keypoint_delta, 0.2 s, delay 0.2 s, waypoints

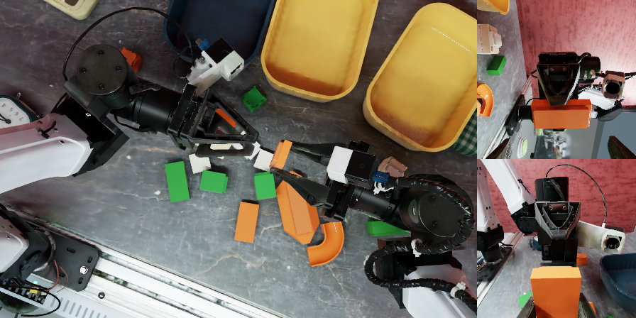R 71 549 82, -93 0 37, 37 1 93, 30. L 19 549 104, 93 0 -36, 0 -100 1, 81. Camera 743, 2 99 15, 100 -2 0

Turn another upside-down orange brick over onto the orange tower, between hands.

R500500500512500528489500472 L500500500499495500499504500
